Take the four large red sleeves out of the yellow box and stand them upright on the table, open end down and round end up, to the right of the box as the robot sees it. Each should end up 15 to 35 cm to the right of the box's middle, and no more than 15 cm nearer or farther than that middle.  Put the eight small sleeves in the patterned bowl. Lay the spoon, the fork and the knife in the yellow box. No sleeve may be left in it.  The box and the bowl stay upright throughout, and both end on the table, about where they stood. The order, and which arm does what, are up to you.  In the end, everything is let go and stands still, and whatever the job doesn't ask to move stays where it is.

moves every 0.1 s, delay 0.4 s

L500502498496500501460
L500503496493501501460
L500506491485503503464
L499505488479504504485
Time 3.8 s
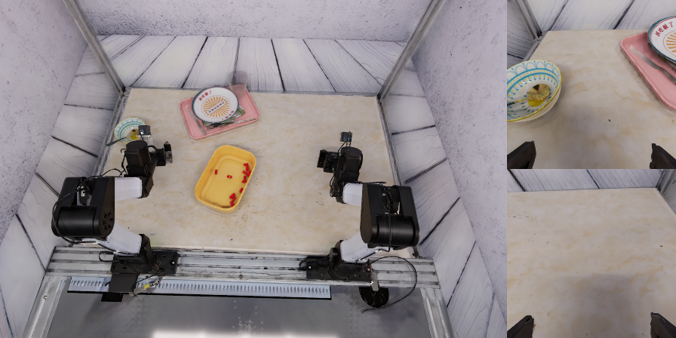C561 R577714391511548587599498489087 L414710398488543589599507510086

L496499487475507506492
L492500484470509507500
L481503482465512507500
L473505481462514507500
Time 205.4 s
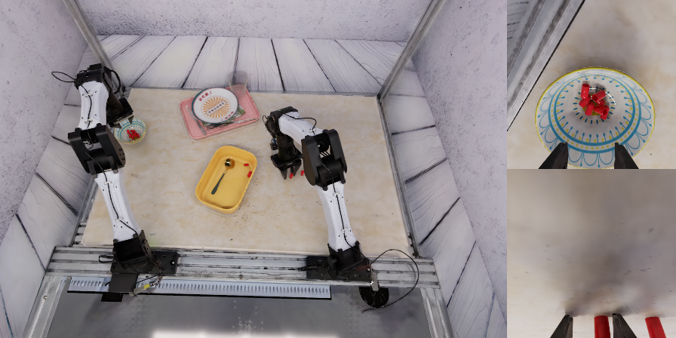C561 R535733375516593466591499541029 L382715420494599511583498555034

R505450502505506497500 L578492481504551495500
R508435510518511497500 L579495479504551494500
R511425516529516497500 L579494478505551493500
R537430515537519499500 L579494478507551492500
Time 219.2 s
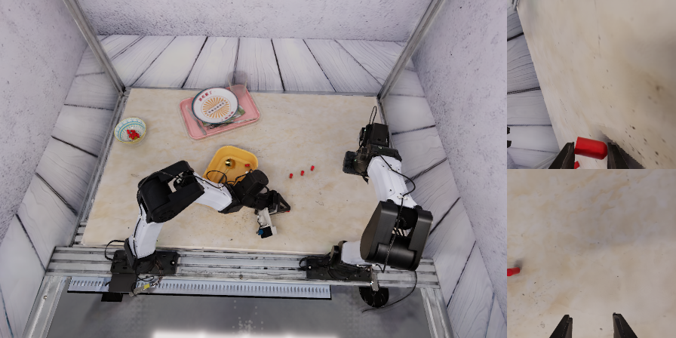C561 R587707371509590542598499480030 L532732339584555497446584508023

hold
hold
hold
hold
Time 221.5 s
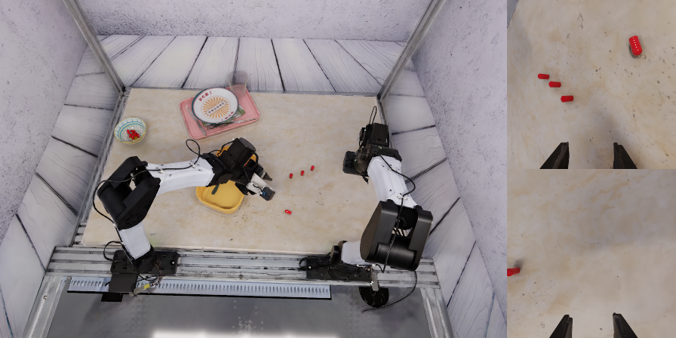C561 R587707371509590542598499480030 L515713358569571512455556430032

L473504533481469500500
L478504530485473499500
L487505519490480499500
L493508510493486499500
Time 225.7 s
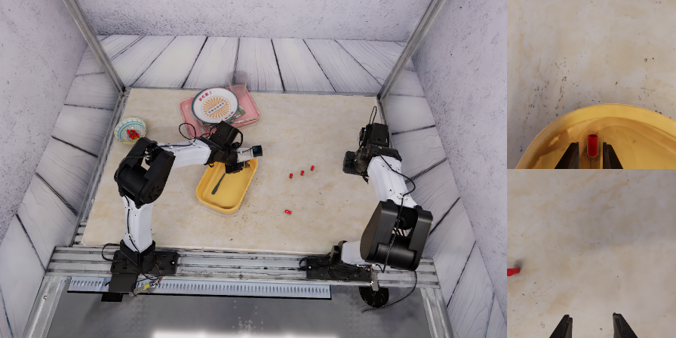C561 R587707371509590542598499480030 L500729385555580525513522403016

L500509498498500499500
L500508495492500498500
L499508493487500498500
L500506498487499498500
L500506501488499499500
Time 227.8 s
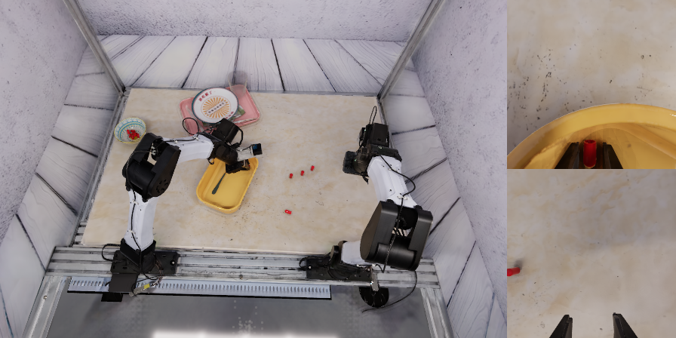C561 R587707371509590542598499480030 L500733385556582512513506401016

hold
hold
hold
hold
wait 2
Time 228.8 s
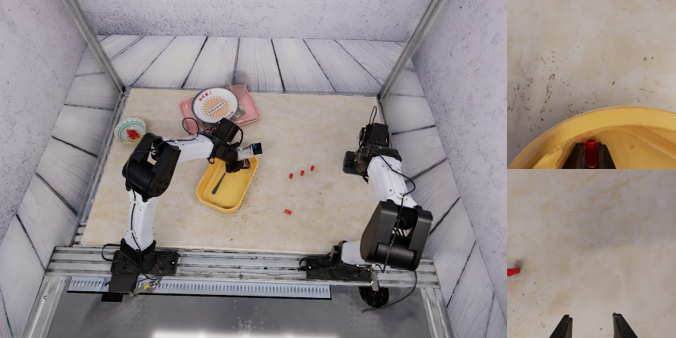C561 R587707371509590542598499480030 L500732385556582513513507401008

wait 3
L498492497499500501500
L497484494498500501500
L493470488495500503500
L491455484493500504500
L485436490494497504500
L480422498496495502500
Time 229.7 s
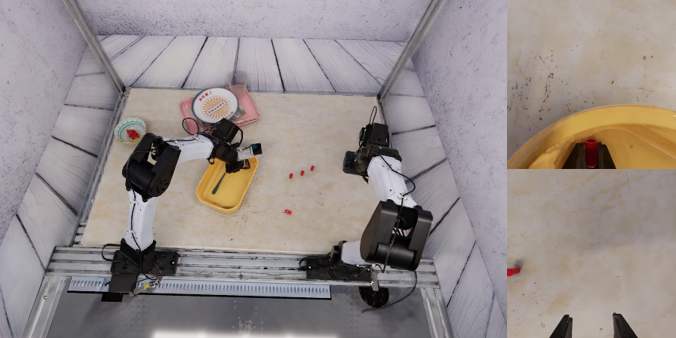C561 R587707371509590542598499480030 L500733385556582513513506401008

L454438508493486505500
L430459514488478508500
L412482515484472511500
L408490514483470512500
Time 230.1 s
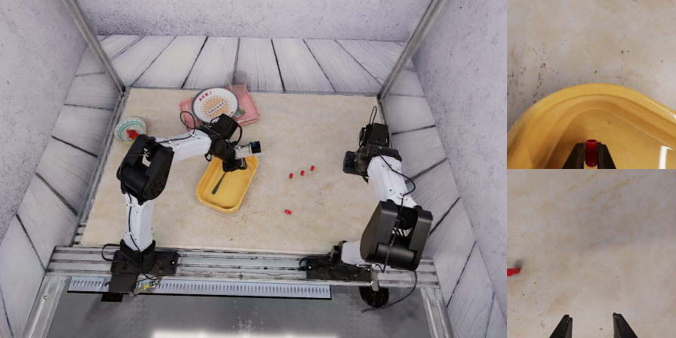C561 R587707371509590542598499480030 L497727381552585507514500401008

L412489513485471512500
L415487514486471512500
L415490515487471512500
L413497513485470512500
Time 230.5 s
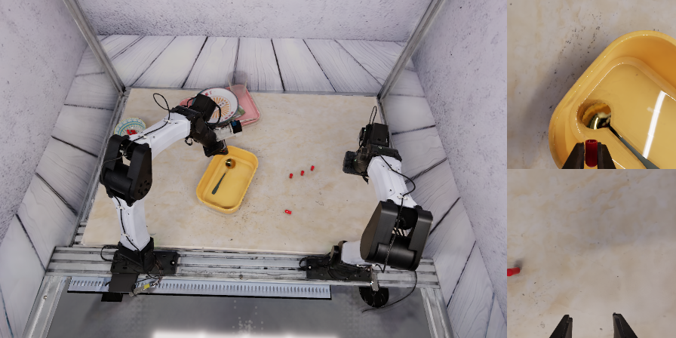C561 R587707371509590542598499480030 L480713389546588511532495405008

L413501511485469512500
L413500510486468512500
L415497510488468511500
L415496510489468511500
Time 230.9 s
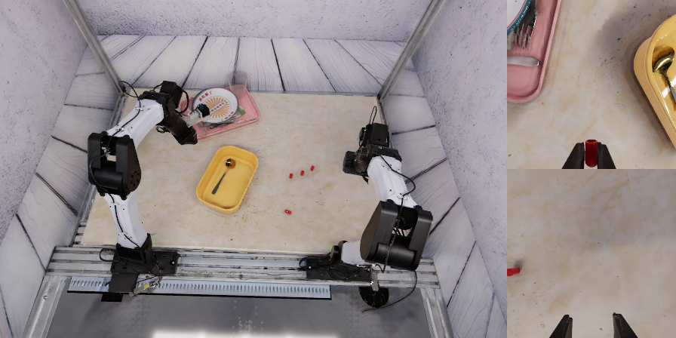C561 R587707371509590542598499480030 L448710400530594514564491424008

L421496509491470510500
L427497507491472509500
L438498504492475508500
L445497504494477507500
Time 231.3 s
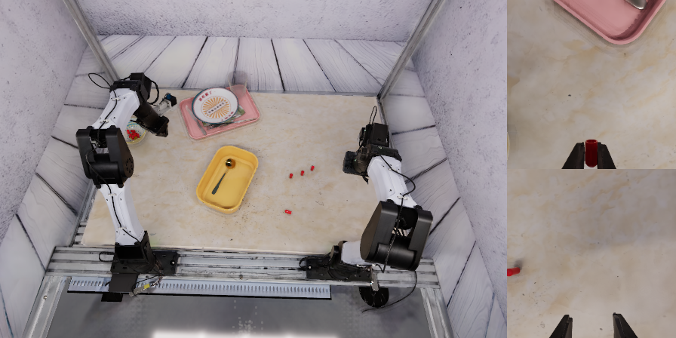C561 R587707371509590542598499480030 L419711408515598513587494450008

L450503508497480507500
L451509514501482506500
L467521512502488504500
L482531507502493502500
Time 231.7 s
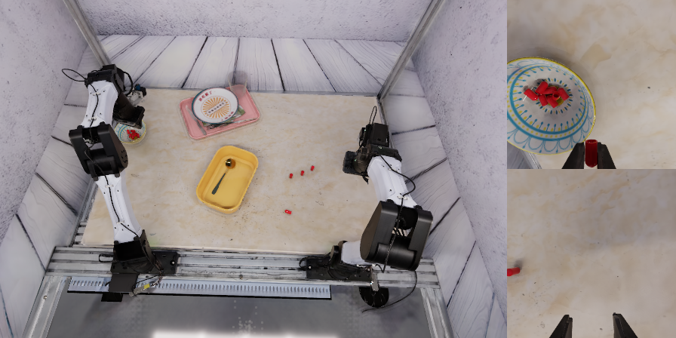C561 R587707371509590542598499480030 L395711416502599512597501477008

L496532497498497501500
L501524494498499500500
L499502500
L499491503503499502500
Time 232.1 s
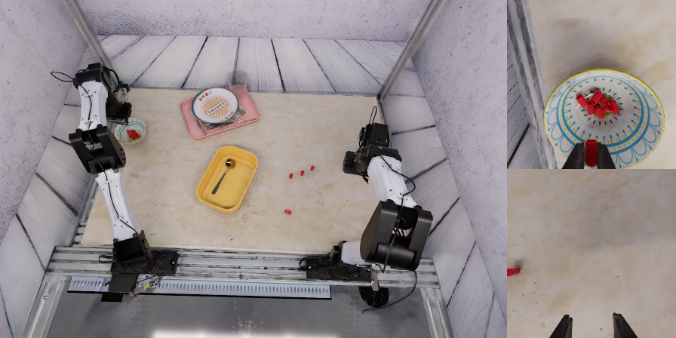C561 R587707371509590542598499480030 L381716421495599513600506493008

L499483505504499502500
L499483504504499502500
L499483503503499501500
L499483502503499501500
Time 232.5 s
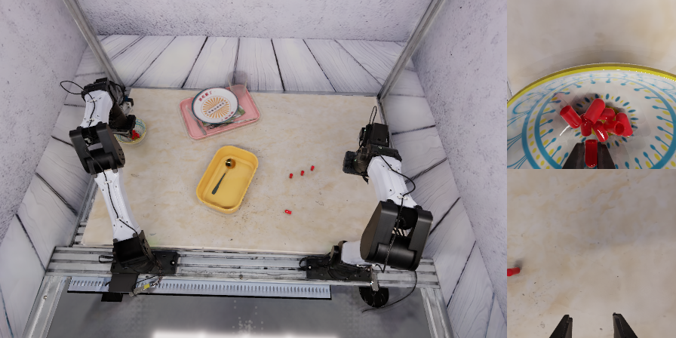C561 R587707371509590542598499480030 L381729418496600507600504493008

L499483502
L500484501
L500487501
L500493500
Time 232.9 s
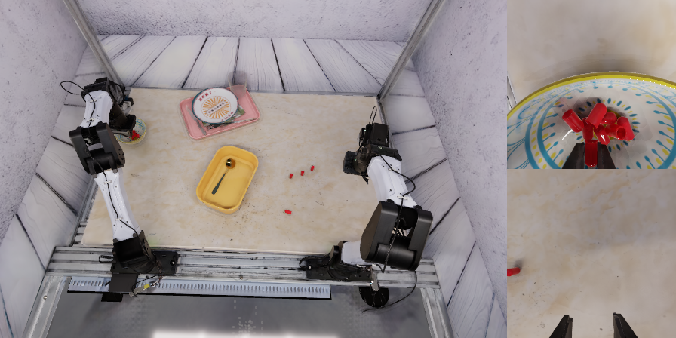C561 R587707371509590542598499480030 L381729419496600508600505494008

hold
L500503499
L500503499
L500503500
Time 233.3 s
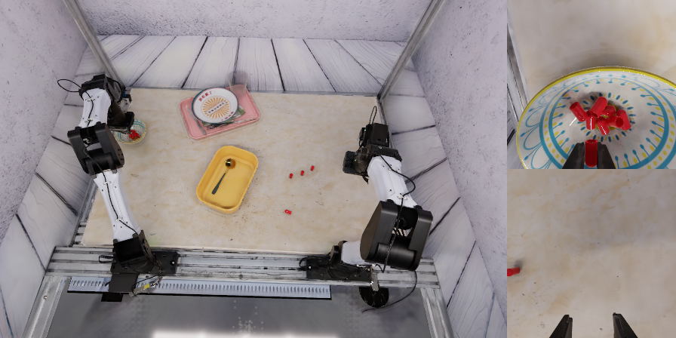C561 R587707371509590542598499480030 L380725419495599511600506495008

L500504500
L500504500
L500504500
L500504500
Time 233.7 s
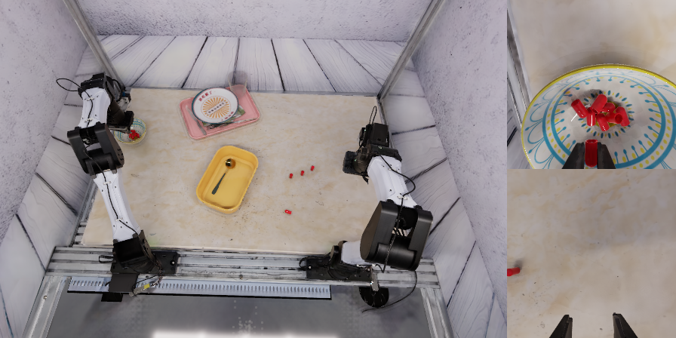C561 R587707371509590542598499480030 L380724419495599511600506495008

L500504500
L500503500
L500503499
L500504499
L500504499
L501504499
L501504499
R494501495497496498500 L501504499499500500514
R488502489495493496500 L500504499499500500514
R478503477490486493500 L501497497498500500509
R469504467486480490500 L502490495
R458503457483473487500 L502478495
R452503450481468486500 L502468495
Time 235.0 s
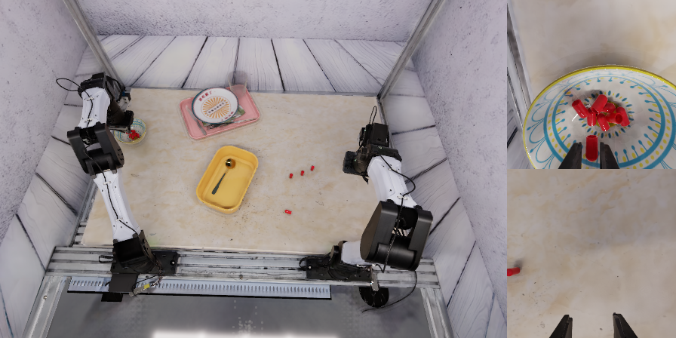C561 R586707371509590542598499481030 L380723420495599511600506495017

R446504447480464486500 L501466499502500501500
R445504445479463487500 L501473500503500501500
R446503448480463489500 L502487497
R448499454482463490500 L502490498
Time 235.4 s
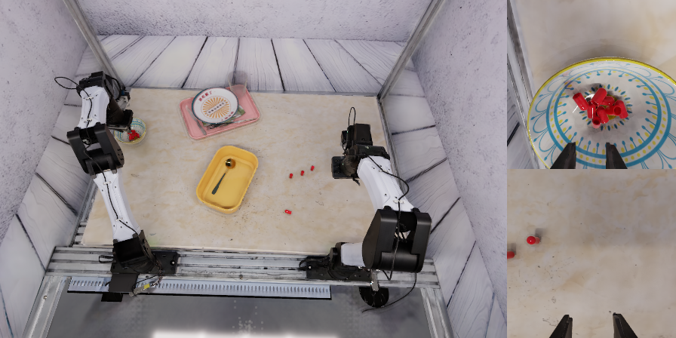C561 R574707365508593535599490504030 L380720419494599511600506495021

R453501463485465492500 L501489499
R457504468486466494500 L501489500
R465514473487465496500 L501489500
R468523477487463497500 L501489500
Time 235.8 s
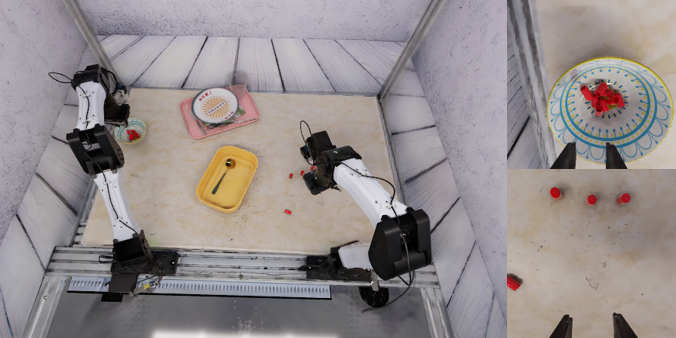C561 R552707352505598521587485546030 L380714420494599512600507495021

R479531483488466498500 L501489501
R486537488489469499500 L500490501
R498534489490478498500 L500490502
R504530487490485497500 L500492501
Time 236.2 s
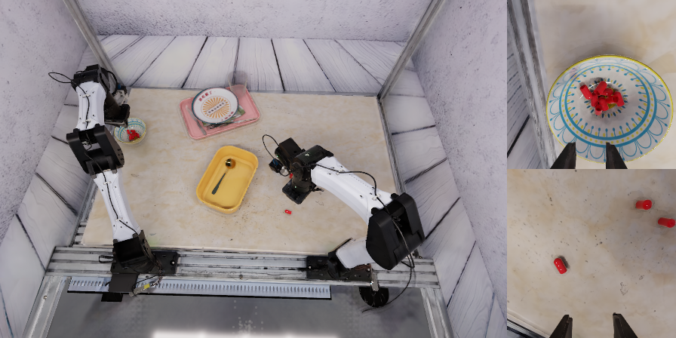C561 R539708346505599513567487573030 L380714419494599512600507495021

R505518489493492498500 L500493501
R504511490494495498500 L500495501
R504506490495497499500 L500498500
R505506490495498498500
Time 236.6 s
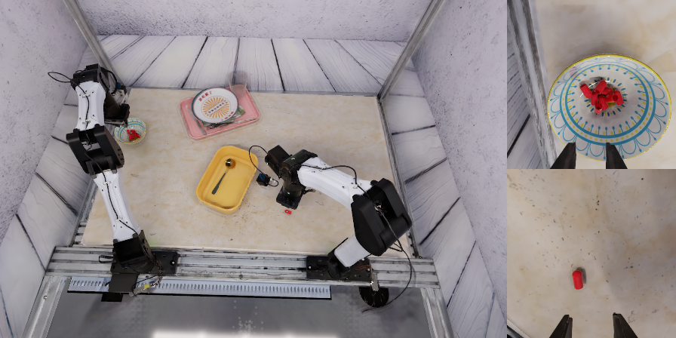C561 R533718343504600504543494590030 L380714419494599512600507495021

R505505490495498498500 L500502500
R505505490495498498500 L500503500
R505505490496499498500 L500503500
R504503492497499499500 L500503500
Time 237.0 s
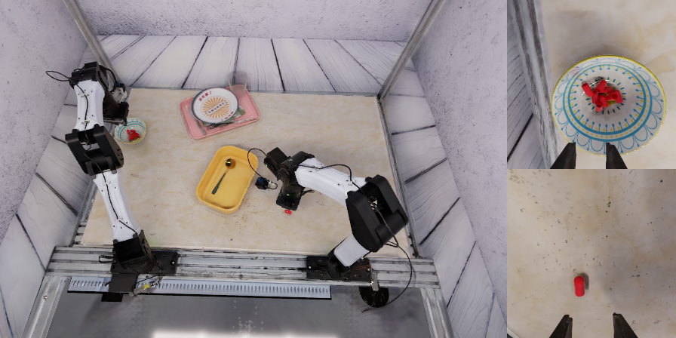C561 R533721343505600502537496593030 L380711419493599514600507495021

R503501495 L500503500
R502500497 L500503500
R501499498 L500503500
R501499499 L500503500
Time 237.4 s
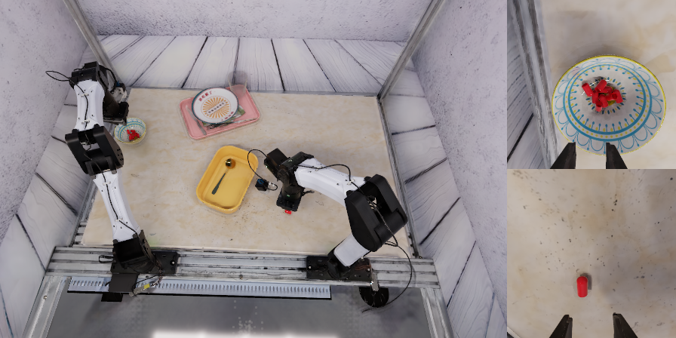C561 R533722342505600500536498593030 L380711419493599514600507495021

R501499499 L500502500
hold
hold
hold
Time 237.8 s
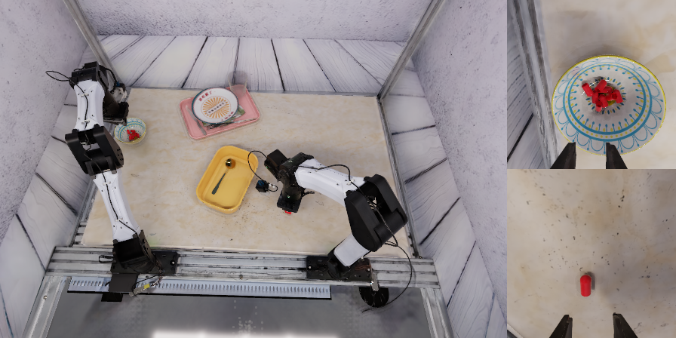C561 R533723341505600499535499594030 L380711419493599514600507495021

hold
R500504500499502496500
R500508499498503492500
R500514499496505487500
R497517500496506483500
R495515503498505486500
R495512505500503489500
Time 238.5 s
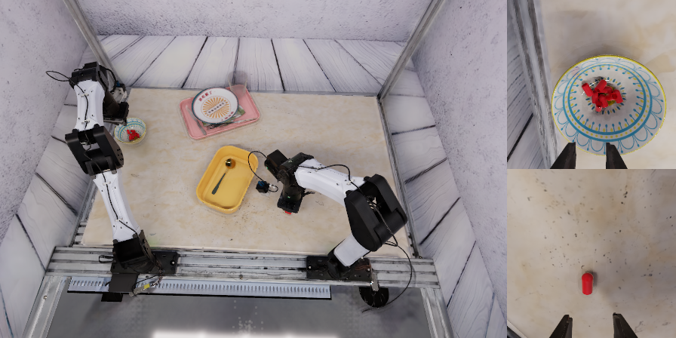C561 R534723340507600497535500594030 L380711419493599514600507495021

R497509505502502494500
R496508506503501497500
R498509505502501498500
R499510504
